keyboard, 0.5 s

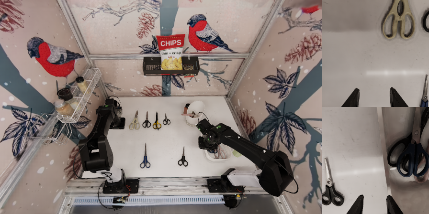R 269 786 345, 1 99 13, 99 1 -12, 29. L -274 746 465, 0 98 20, 100 0 0, 38. Camera 883, 0 76 65, 100 0 0

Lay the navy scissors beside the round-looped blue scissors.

R> d49 r1 w11 e1 x1
